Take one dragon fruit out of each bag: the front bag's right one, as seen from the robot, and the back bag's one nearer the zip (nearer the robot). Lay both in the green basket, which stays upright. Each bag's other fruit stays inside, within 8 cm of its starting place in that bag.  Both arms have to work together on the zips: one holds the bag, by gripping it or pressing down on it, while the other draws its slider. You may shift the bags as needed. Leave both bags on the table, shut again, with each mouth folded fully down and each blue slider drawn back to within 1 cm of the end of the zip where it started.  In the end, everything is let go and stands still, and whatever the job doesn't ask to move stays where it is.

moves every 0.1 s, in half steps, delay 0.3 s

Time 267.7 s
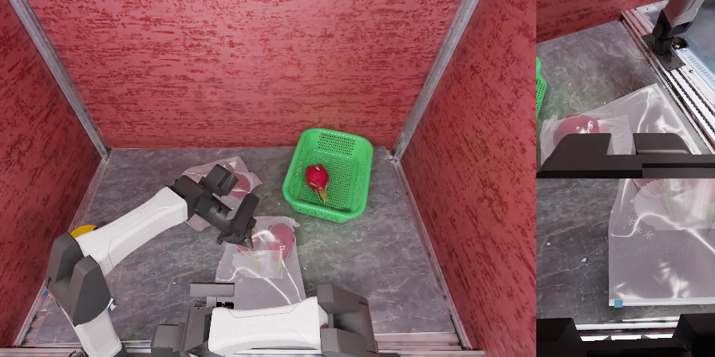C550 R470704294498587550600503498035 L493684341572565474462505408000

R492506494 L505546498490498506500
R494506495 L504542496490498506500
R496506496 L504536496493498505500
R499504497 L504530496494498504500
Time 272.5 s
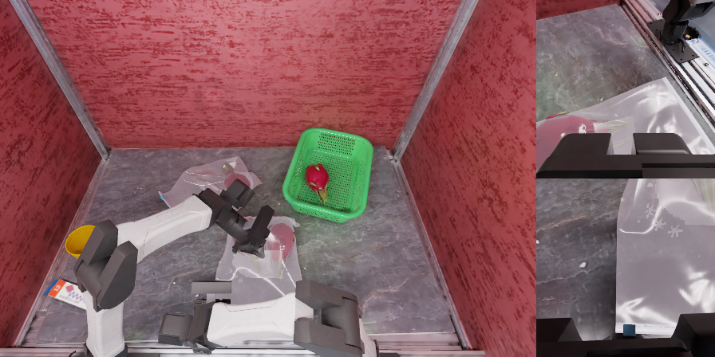C550 R466719300494587549600506502035 L499699342569566471462499407000

R499494506503502499494
R499494506
R499494506
R499496506
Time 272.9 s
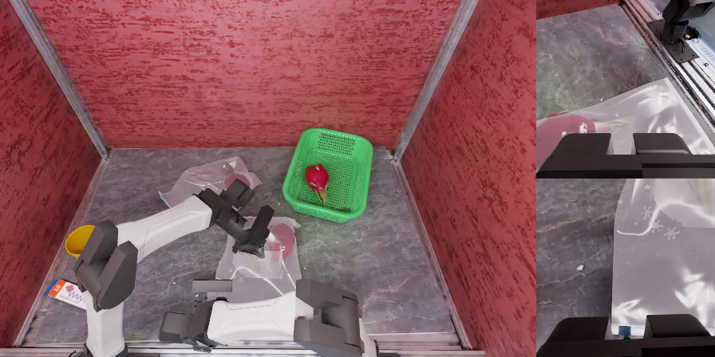C550 R467719301495587549600505501005 L499699342569566471462499407000

R497496505 L489516499
R497494505 L481532497501498498500
R497494505 L479538497
R497494505 L486528497
R497496505 L496516504
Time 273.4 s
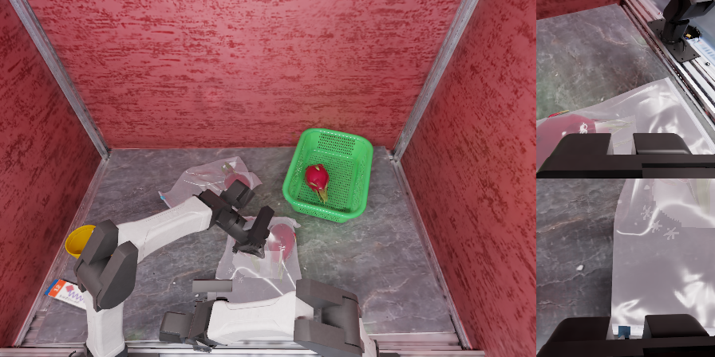C550 R467719301495587549600505501004 L499701342570566471462499407000

R497496505 L495518506
R497494505 L485528504
R497496505 L478536505
R497496505 L473538505
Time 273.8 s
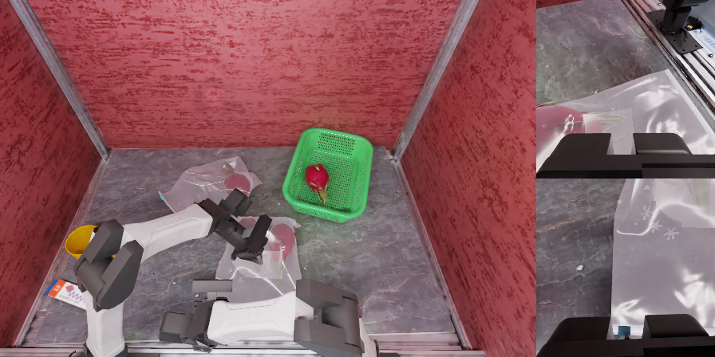C550 R467719301495587549600505501004 L497707341569566471462499407000

R498496504 L467546504
R497496505 L465552503500498509500
R496496504 L462556504500496513500
R496496504 L459560502500496518500
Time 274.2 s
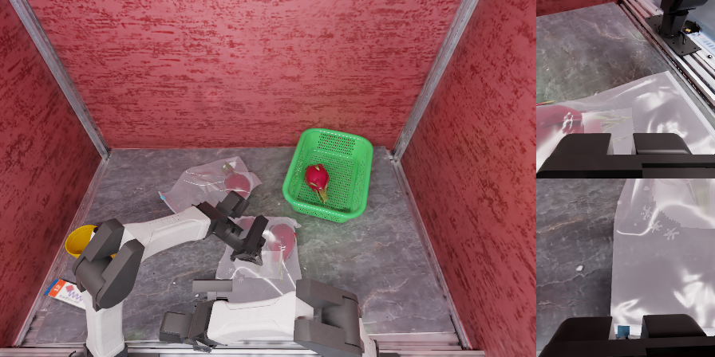C550 R467719301495587549600505501003 L497708341573561470461500408000

R496496504 L456566503499494520500
R496496504 L454570504501494521500
R496496504 L452574503500492522500
R496496504 L452576503498492526500
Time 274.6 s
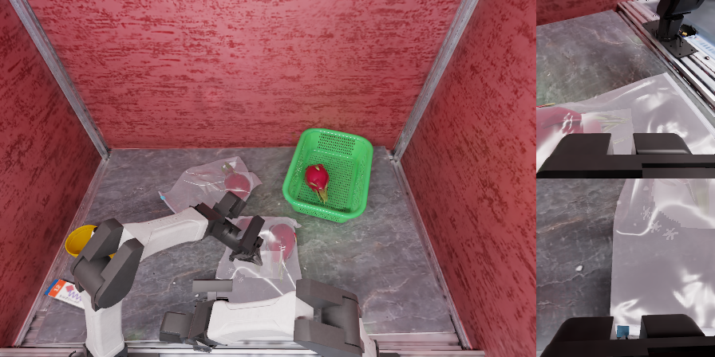C550 R467719301495587549600505501002 L497708341575558468460503409000

R496496504 L452576503497492528500
R496496504 L451574505497490528500
R496496504 L451574505497490530500
R496496504 L452576503497490530500
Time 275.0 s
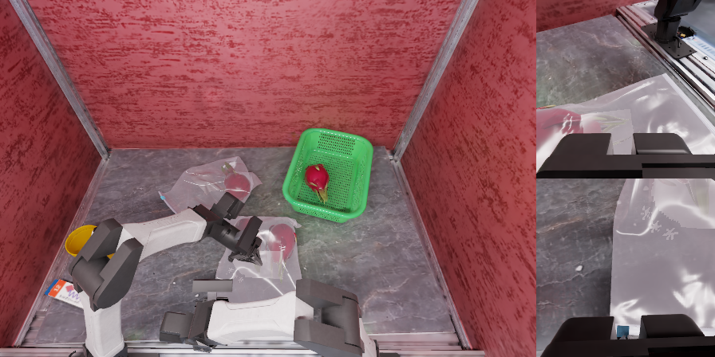C550 R467719301496587549600505501002 L497708341577555468459505409000

R496496504 L451574505497490530500
R496496504 L451574505497490530500
R496496504 L451574505497490530500
R496496504 L451574505497490530500
